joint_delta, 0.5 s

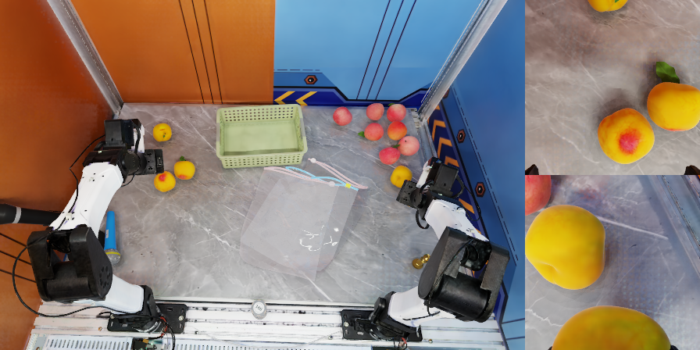R joints -22 90 48 -12 -1 1, 357 -441 72, 56 -19 -81, -36 -93 -3, 58. L joints 7 89 69 -37 0 -1, 395 350 155, 54 6 -84, 12 -99 0, 82. Camera -99 -11 933, 51 3 -86, 3 -100 -1

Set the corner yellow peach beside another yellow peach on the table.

R494551518526521493496 L500500500500500500501
